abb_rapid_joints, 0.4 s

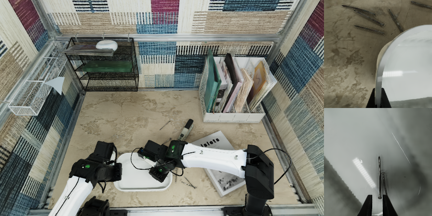R joints 67 106 84 -51 -1 11, 159 75 97, 8 26 -96, 83 -55 -8, 16. L joints -14 45 37 -63 4 -16, 158 251 101, 28 -15 -95, -1 -99 15, 4. Camera -112 62 886, 62 -2 -78, -2 -100 0
T_ROB_R: MoveAbsJ [67.3,106.4,83.6,-51.1,-0.7,11.1], vmax, fine, tool0;
T_ROB_R: g_MoveTo 16.4;
T_ROB_L: MoveAbsJ [-14.5,45.5,37.1,-62.5,3.8,-16.0], vmax, fine, tool0;
T_ROB_L: g_MoveTo 4.2;

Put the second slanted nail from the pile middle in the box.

T_ROB_R: MoveAbsJ [61.5,106.7,99.4,-71.3,4.3,30.3], vmax, fine, tool0;
T_ROB_R: g_MoveTo 17.2;
T_ROB_L: g_MoveTo 0.0;
